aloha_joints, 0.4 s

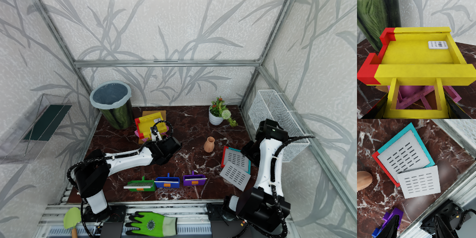R joints -26 74 76 -86 0 27, 191 -400 214, 10 -5 -99, -81 -59 -5, 45. L joints -55 104 69 -27 -63 -58, 346 71 168, 85 34 -40, 37 -93 0, 64. Camera -116 -58 893, 64 -1 -77, -1 -100 0
[-0.957, 1.808, 1.211, -0.466, -1.104, -1.016, 0.70, -0.459, 1.283, 1.325, -1.500, 0.003, 0.477, 0.50]

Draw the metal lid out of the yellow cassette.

[-0.920, 1.776, 1.306, -0.501, -1.154, -1.058, 0.54, -0.376, 1.262, 1.314, -1.498, 0.012, 0.599, 0.48]
